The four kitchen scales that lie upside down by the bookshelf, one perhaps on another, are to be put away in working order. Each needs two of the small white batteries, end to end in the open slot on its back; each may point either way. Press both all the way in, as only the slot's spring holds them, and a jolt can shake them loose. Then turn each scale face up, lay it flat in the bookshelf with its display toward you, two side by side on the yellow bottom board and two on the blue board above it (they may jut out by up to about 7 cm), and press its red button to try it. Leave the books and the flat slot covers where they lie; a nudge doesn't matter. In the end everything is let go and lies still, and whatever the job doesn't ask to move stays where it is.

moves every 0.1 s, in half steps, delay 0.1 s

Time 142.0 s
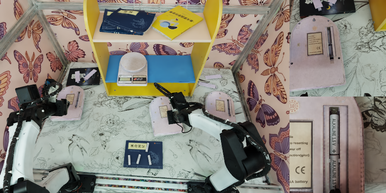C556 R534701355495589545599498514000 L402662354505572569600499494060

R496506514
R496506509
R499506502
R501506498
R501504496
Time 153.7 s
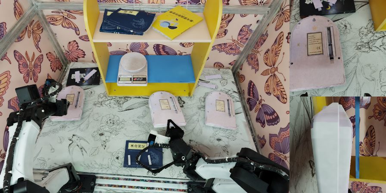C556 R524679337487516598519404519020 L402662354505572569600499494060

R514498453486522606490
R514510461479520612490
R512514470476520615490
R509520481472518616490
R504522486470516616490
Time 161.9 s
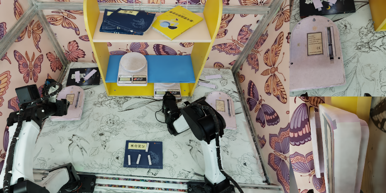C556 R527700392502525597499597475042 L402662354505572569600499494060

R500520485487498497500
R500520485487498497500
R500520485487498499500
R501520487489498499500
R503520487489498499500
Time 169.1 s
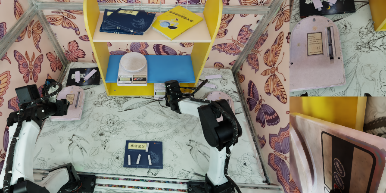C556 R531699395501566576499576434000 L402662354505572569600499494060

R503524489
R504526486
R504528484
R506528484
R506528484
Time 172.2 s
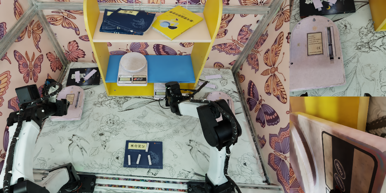C556 R531700395500562578498578438000 L402662354505573569600499495050

R502508493493500498500 L549534468470484490487
R501500498493500498500 L571544455461480488500
R500488500493500498500 L594550443455482494500
R499474502 L604550434452480499500
R500456500 L610548432456484506500
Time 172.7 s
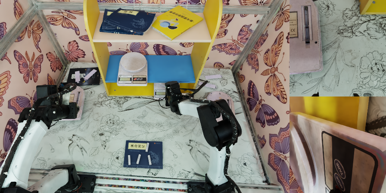C556 R531700395501564577499577436000 L421670347509585552600492495037

R499440498500500500500 L606542433464484512500
R500424485 L600538435476486517500
R498408478509502504500 L596534436486486523500
R496400462514502504500 L597530440498486523500
R494386456521502507500 L600526443508488523500
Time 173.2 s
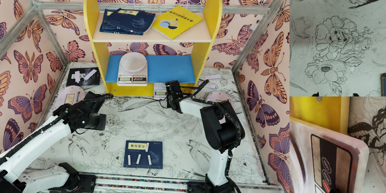C556 R534700388504573568502568427000 L449679334506593536599499487037

R490378451524496504500 L604524442523488516500
R484366457530490502500 L609520443534486511500
R497356466530472489500 L618516438548486499500
R512358470527456476500 L628512437557488488500
R536362471522432461540 L621510435560490477500
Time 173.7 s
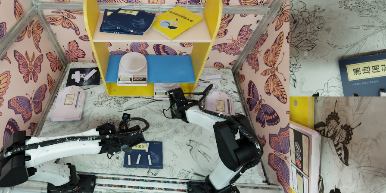C556 R537695368504579562518560422000 L477686315503587549598508479037

R552368471517414450540 L615510437560492469500
R573370471517404443540 L585510455550492470500
R577370470519398441522 L567510471541494474500
R576372466524396437515 L534506497529496484500
R578374466528396436500 L514504515521496494500
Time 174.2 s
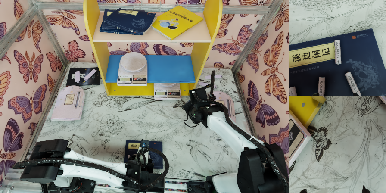C556 R555684355500584554570539440059 L495693301517573566597498477037

R578376466534402435500 L498502521516496500500
R581376469537406433500 L486506523515496508500
R570380476539422439500 L479508520513496511500
R562384485543436444500 L474508520514496513500
R542392503543456459500 L474506518514496513500
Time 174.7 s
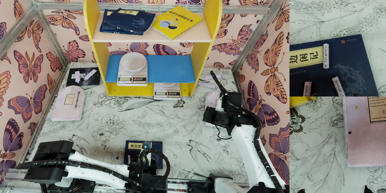C556 R574674340501584554598510481060 L498693302521571568597493477037

R534398517543472469500 L474506518512498513500
R517406531542482480500 L474506518512498513500
R509410539542488486500 L475506515510498514500
R502410543543492490500 L480504512510498512500
R502410545543496492500 L487502506507500509500
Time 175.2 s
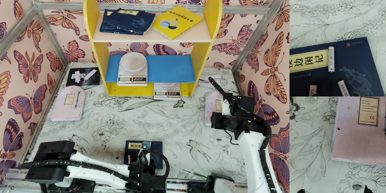C556 R577673337502584555600502493060 L496693304517568571598498478037

R504410545543496492500 L493500504
R504410545543498492500
R505414546542498493500
R507426546536500494500
R507442542529500494500
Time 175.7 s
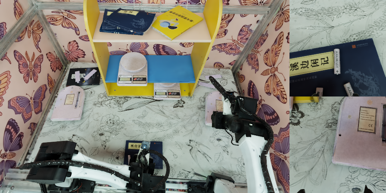C556 R577667338503578563600501494060 L495693304515567572598501478037

R507462531522500496500
R504476522514500498500
R504484515510500497500
R503490510
R502496506
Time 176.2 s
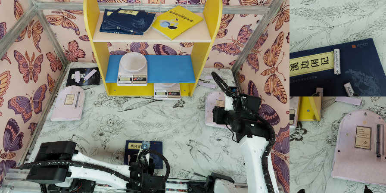C556 R578662342504572569600500495060 L495693304515567572598501478037

hold
hold
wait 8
L504502501
L510504506499500496500
L514510515500500494500
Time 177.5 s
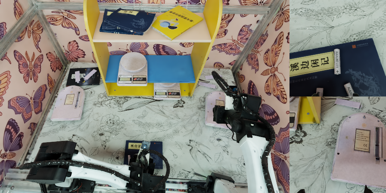C556 R578662343504571570600500495060 L495693305516567572598501478037

L519516522
L521524530503500495500
L524532533
L519540532504502499500
L517542531
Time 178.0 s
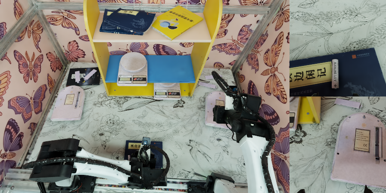C556 R578662343504571570600500495060 L497697311516566573598499480037

L517540524504502499500
L516538518
L514534513
L508530508502500499500
L508522506
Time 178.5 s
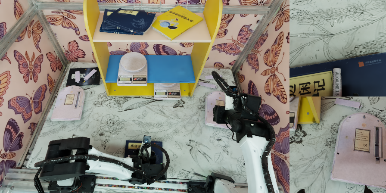C556 R578662343504572570600500495060 L497704315515565574598500480037

L505520503
L503514503
L502510501
L504508501
L504508501
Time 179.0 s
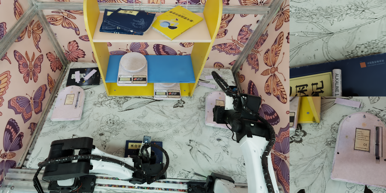C556 R578662343504572570600500495060 L497705315516565574598499480037

L504508501
L504508501
L502506501
L502502501
L502502499
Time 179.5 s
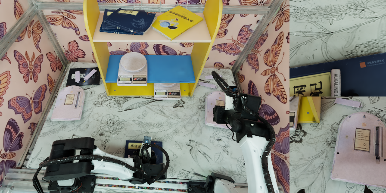C556 R578662343504572570600500495060 L498706315516565574598499480037

hold
hold
hold
L499502498499500502463
L499502498499500502463
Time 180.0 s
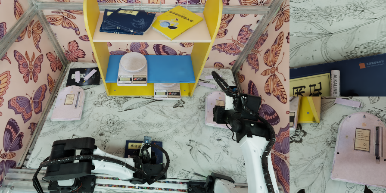C556 R578662343504572570600500495060 L498706316515564575598500480016

L501502498497500503484
L501502498496500501492
L501502498496500501492
L501502498498500501492
L499502498
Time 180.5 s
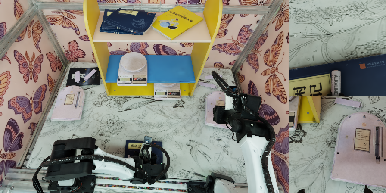C556 R578662343504572570600500495060 L498706316515564575598501480009

hold
L497500497
L497498497497500503492
L493490496
L490480494497500505492
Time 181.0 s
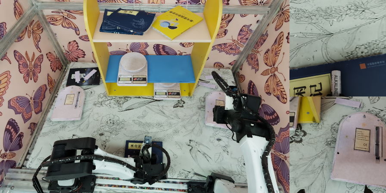C556 R578662343504572570600500495060 L498706315514565575598502480009

L488464495500502506492
L486448496500502506492
L475432513501502512492
L467422532504502515492
L443428564501498527492
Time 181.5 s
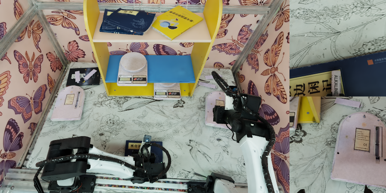C556 R578662343504572570600500495060 L494701316508568573598509480009

L420438585496498537492
L398452601484496538492
L385460603475496536492
L382464599465494522492
L383470593460496511492
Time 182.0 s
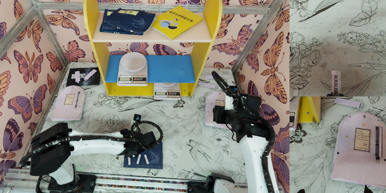C556 R578662343504572570600500495060 L472695337485577562595528489009

L386466590460496492492
L390462589463496479492
L392454590475498470492
L396448596485500463492
L393446601498504463492
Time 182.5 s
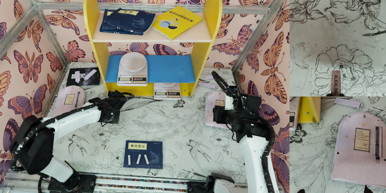C556 R578662343504572570600500495060 L443692356484591537599517501009

L391442607511504464492
L384448613522508473492
L380458619528510480492
L380478614531512491492
L383490608532514497492
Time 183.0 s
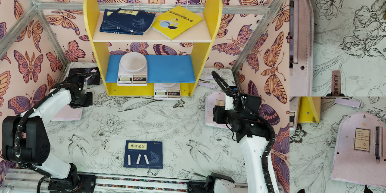C556 R578662343504572570600500495060 L413689373496593537599500511009

L406498588532514502492
L424500577530512504492
L459496561526510505492
L479494550522508506492
L496490538520506505492
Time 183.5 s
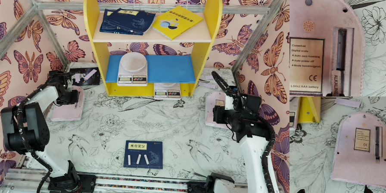C556 R578662343504572570600500495060 L397695380497591541599498510009

L498490530518506503492
L501488525516504504492
L502490520514504504492
L503490518511504503492
L499490519511504503492
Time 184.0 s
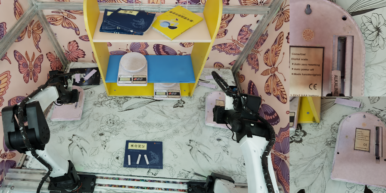C556 R578662343504572570600500495060 L397695382498590543600498510009

L499490517511504503492
L501488518511504503492
L500488516511504503492
L499490513509502504492
L500490508507502502492
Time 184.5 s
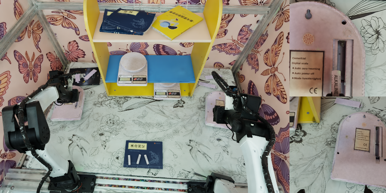C556 R578662343504572570600500495060 L397695383497589546600499508009

L500490506
L501490504
L501490502
L500492500
L502492499
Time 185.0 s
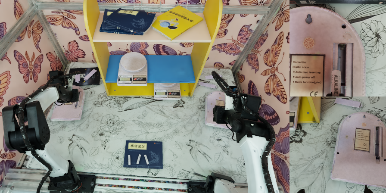C556 R578662343504572570600500495060 L397695384497588547600499508009

L502492499
L500492500
L500494500
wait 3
L501502502
L501504504
L502510506502502499492
L502516508
L504524507
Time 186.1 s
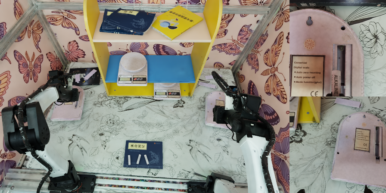C556 R578662343504572570600500495060 L397694385497587549600499507009

L506534507
L508538506498502501492
L510538507
L509536510496502499492
L507536510493500498492
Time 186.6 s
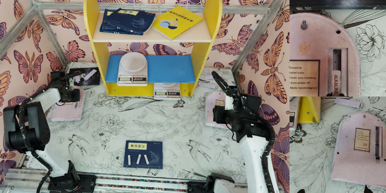C556 R578662343504572570600500495060 L399695386497586550600500506009

L501534512493500498492
L500530516
L498522521
L498518523
L499520519
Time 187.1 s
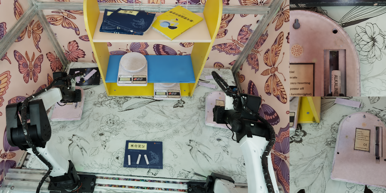C556 R578662343504572570600500495060 L399698387498587549600499505009

L500518515
L501518510496500499514
L500518508496500499510
L502514506496500499507
L500504500494498500500
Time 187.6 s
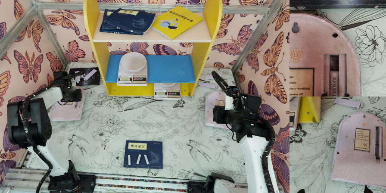C556 R578662343504572570600500494060 L399699388498588548600499505019

L499488496494498500500
L498474492491496498500
L504464476488490501500
L511454459485484504500
L535450432478476510500
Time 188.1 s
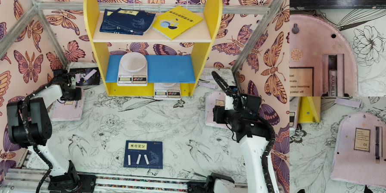C556 R578662343504572570600500494060 L401696386498590544600499506018

L549446414473470516500
L568458387471468523513
L577472366468468528513
L581492353470472533508
L581510342471476537500
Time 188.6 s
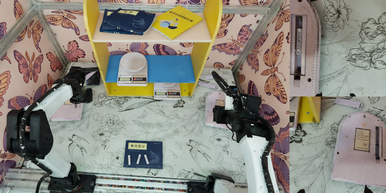C556 R578662343504572570600500494060 L422686371487593534599509512030

L576522340475484538500
L571520345484488540500
L567514353498494536500
L566508359509500533500
L562504364520504526500
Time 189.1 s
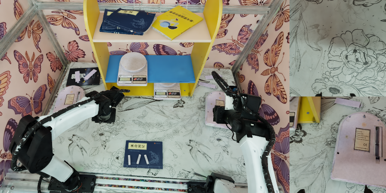C556 R578662343504572570600500494060 L449690342476593529597525502030

L562500373528508519500
L559496378535508507500
L561492383540510495500
L563488383543512482500
L568486386543512469500
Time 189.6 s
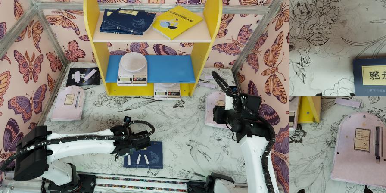C556 R578662343504572570600500494060 L471690313488587547597521485030

L562488393539512462500
L558492405536510457500
L540500435528506465500
L529508461524502475500
L507516496520498490500
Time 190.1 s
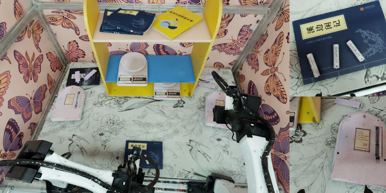C556 R578662343504572570600500494060 L486689288520580557596497471030

L493522519519496501500
L481520530519496507500
L478516531517496510500
L477512529518496512500
L477510529518496512500
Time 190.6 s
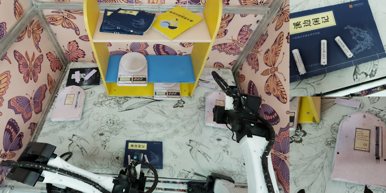C556 R578662343504572570600500494060 L488692288523579558596493472030

L475510528518496512500
L475508528516496512500
L475508528516496514500
L475506528516496512500
L476506525516496512500
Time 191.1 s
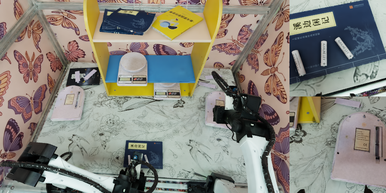C556 R578662343504572570600500494060 L488692288522578559596494472030

L480502518511498509500
L491500511506500507500
L493498506
hold
hold
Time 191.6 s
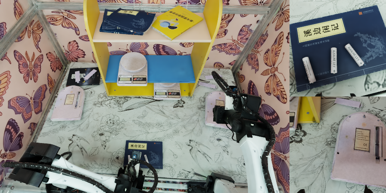C556 R578662343504572570600500494060 L485693291518575564596500473030

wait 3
L506502500499500498500
L511506503501502496500
L515512510
L519518517502502493500
L524526527502500493500
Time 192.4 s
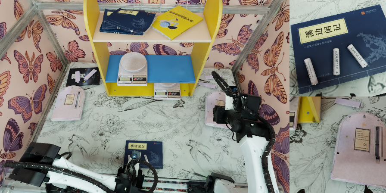C556 R578662343504572570600500494060 L485694293518575564596501473030

L527532530504500493500
L525536530504500493500
L524534527504500493500
L522532521502500491500
L523530516502500491500
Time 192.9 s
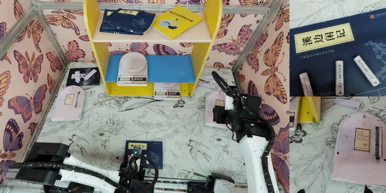C556 R578662343504572570600500494060 L486701299516573566597502475030

L518526512500500494500
L517522508
L514516504
L511512503501500496500
L511506501
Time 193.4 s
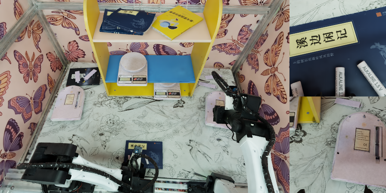C556 R578662343504572570600500494060 L486706301516573566597502475030

L511504501
L511502501
L511500501
L511502501
L509502502
L508500500
